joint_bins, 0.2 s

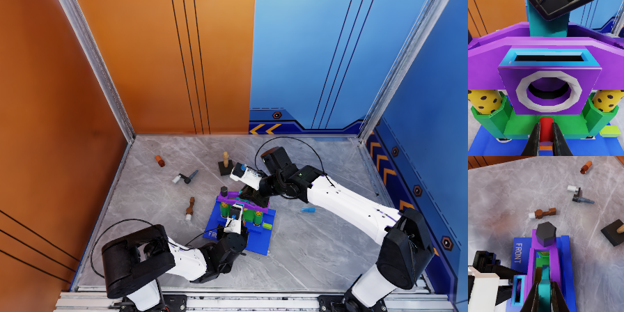R joints 40 94 77 -33 -24 -24, 289 27 197, 20 69 -70, 96 -28 0, 10. L joints -64 93 23 46 -46 -18, 257 41 94, 92 -27 -28, -28 -96 0, 14. Camera -135 49 872, 66 1 -75, 1 -100 -1

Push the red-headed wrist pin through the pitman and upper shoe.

129 128 127 130 129 129 0 129 128 130 130 127 128 0
